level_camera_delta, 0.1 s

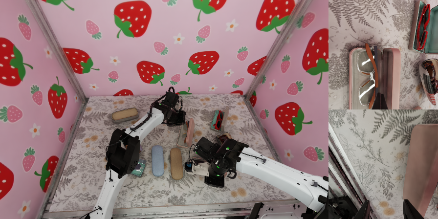R 208 694 211, 1 100 -1, 23 1 97, 41. L 117 705 512, 59 77 25, 81 -56 -19, 0. Camera 805, 1 76 65, 100 -2 0

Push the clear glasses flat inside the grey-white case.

R500500500500500500499 L502515499500500500500
